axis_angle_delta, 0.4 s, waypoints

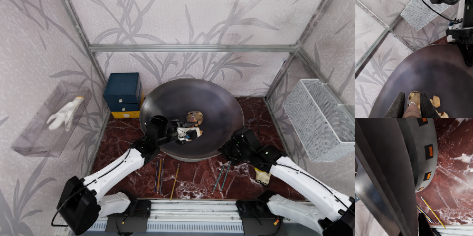R 226 -127 163, 43 46 -78, -71 -36 -61, 6. L 277 6 298, 47 -86 -19, -68 -22 -70, 19. Camera -117 70 881, 60 1 -80, 1 -100 -1

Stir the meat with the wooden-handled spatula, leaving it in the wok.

right position: 0.0 0.0 0.0; rotation: 0.25 -0.87 -0.43 0.1; gripper: 0.0
left position: -3.8 0.6 -1.4; rotation: 0.22 0.96 -0.17 12.1; gripper: 0.0
